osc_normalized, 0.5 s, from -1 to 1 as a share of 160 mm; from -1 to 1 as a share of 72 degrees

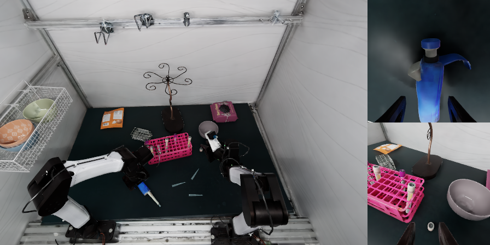R 385 -183 114, 72 60 -36, 64 -77 1, 33. L 200 135 34, -1 0 -100, 71 -71 -1, 60. Camera -112 -110 876, 64 5 -77, 6 -100 -1

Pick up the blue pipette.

[0.000, 0.000, 0.000, 0.000, 0.000, 0.000, 0.27, -0.009, 0.005, -0.032, 0.005, 0.004, -0.005, -0.31]
